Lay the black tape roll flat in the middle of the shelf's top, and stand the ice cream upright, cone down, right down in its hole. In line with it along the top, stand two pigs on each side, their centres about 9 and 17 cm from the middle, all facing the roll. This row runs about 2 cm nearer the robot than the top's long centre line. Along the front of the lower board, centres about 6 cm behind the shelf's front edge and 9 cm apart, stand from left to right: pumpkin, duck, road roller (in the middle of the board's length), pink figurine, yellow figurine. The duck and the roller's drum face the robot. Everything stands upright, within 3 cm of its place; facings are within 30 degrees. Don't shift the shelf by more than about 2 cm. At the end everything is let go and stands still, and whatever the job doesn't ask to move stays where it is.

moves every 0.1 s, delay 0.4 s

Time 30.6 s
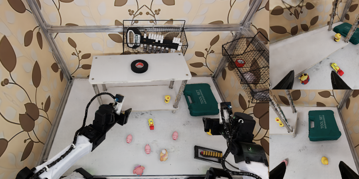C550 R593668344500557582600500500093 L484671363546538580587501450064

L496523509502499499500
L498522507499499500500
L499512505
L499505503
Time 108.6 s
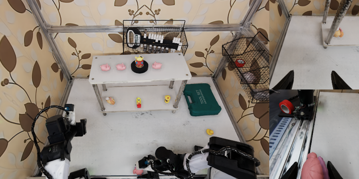C550 R499713296413548489488500599049 L428669344500559581600500501065

R500501502500501499495
R500501502500501499495
R500488502502501504495
R499474501503500508506
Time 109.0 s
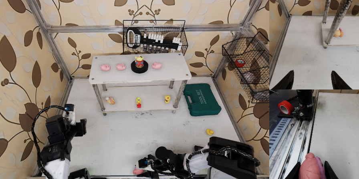C550 R498713296412547490489500599040 L428669344500559581600500501065

R499461500505500512500
R500454500506500515500
R505472516502507507500
R509492533498515500500
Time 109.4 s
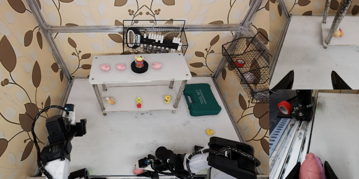C550 R498711296411546492490499599040 L428669344500559581600500501065

R515499557495526496500
R518496574495534496500
R520485582496537499500
R519477584498537502500
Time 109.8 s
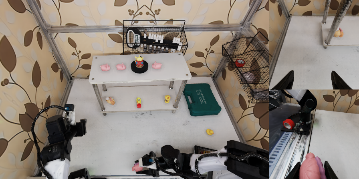C550 R498699299406534497494494600040 L428669344500559581600500501065

R521476584498536503500
R524478583499536502500
R527481582499536502500
R529486581498536501500
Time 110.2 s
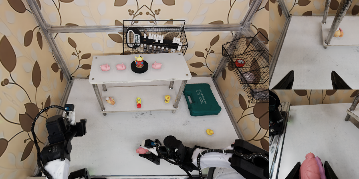C550 R504699320411539524526498597040 L428669344500559581600500501065

R533493581497536500500
R535496580496536499500
R533497578496535499500
R531498574496533498500
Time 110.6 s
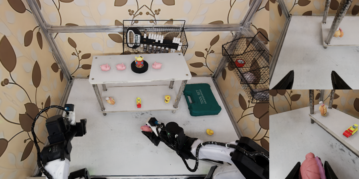C550 R512691349428536559563500578040 L428669344500559581600500501065

R526499567496530498500
R523500561496527498500
R516502551496521498500
R511503543497516498500
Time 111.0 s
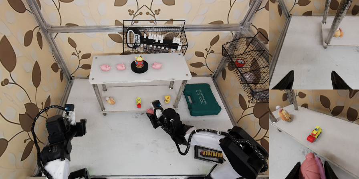C550 R519690371449539577584501555040 L428669344500559581600500501065

R508509528497511498500
R507513517497507498500
R506511509498504498500
R505506507499503499500
